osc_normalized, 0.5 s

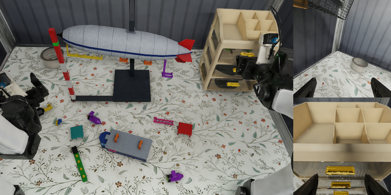R 445 -400 208, 96 -3 -27, -3 -100 0, 73. L 376 368 153, 90 44 3, 42 -89 19, 88. Camera -122 2 696, 63 -6 -78, -4 -100 5

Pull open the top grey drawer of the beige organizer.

[0.016, -0.002, -0.007, 0.000, 0.000, 0.000, -0.63, 0.000, 0.000, 0.000, 0.000, 0.000, 0.000, -1.00]
